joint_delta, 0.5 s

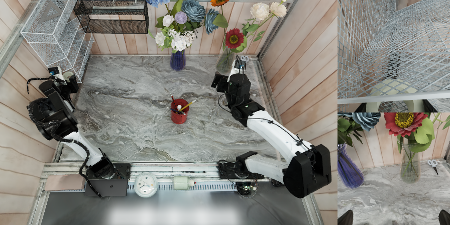R joints 22 64 41 4 26 14, 367 -236 252, 95 -8 -30, -11 -99 -10, 94. L joints 37 106 49 44 28 4, 439 540 154, 97 14 -22, 15 -99 4, 57. Camera -158 26 881, 48 0 -88, 0 -100 0

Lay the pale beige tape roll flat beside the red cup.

L519408406507501501484
